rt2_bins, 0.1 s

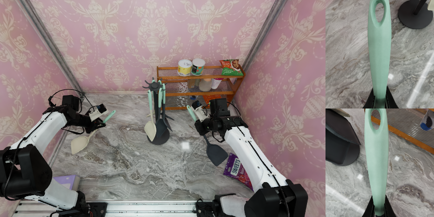R 346 -228 182, 51 29 -81, 53 -85 3, 12. L 374 266 144, 34 -49 -80, -85 -53 -3, 13. Camera -47 -55 795, 63 0 -78, 0 -100 0

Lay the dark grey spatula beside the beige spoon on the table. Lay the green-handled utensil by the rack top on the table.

0 134 122 122 123 134 133 255 128 133 120 136 134 132 255
